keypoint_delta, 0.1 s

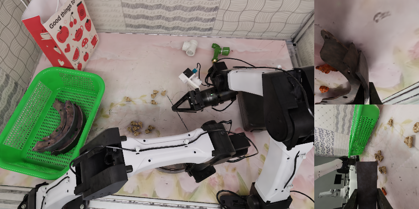R 55 619 302, -94 26 -20, 19 93 32, 26. L 93 676 118, -12 99 -4, 47 3 -88, 7. Camera 711, -1 89 45, 100 2 0

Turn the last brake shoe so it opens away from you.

R505496503503522512493474493 L499503490494499498501501487
